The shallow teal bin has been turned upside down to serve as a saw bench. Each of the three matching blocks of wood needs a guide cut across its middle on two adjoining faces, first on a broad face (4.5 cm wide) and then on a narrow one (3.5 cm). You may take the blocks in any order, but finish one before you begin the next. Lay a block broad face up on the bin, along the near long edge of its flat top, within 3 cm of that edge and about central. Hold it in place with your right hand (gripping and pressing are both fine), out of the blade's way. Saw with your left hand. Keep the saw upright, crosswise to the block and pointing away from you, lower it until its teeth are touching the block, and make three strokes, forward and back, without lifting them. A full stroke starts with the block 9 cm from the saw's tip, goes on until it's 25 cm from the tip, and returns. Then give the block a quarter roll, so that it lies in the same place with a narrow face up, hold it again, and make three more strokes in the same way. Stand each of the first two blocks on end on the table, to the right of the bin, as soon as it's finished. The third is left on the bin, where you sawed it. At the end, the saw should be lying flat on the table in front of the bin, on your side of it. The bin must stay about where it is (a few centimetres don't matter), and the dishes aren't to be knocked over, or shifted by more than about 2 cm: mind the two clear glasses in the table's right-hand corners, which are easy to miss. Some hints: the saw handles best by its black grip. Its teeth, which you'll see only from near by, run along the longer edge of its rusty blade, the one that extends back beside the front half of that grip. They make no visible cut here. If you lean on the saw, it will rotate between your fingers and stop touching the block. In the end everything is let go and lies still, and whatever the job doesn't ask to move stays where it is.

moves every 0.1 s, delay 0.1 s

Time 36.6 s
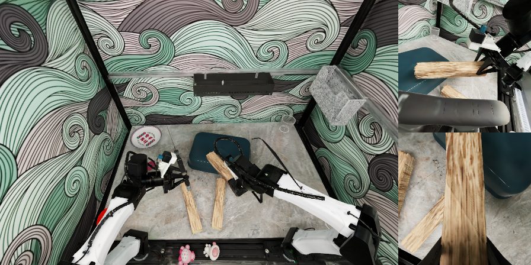C548 R535683343480589542585494553045 L485662340594524525532472409027

R471479543507470514490
R469478537508474515490
R473479542509473515490
R475480542509470515490
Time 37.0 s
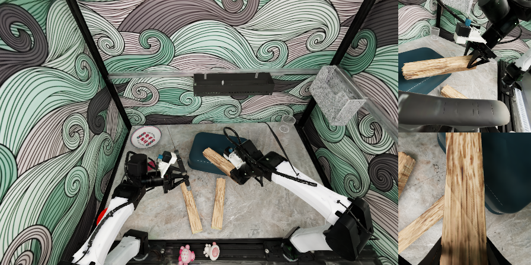C548 R537683353472589535573497568045 L485662340594524525532472409027

R476480547509466516490
R482483550509466515490
R484486545509464516490
R484488541509463517490
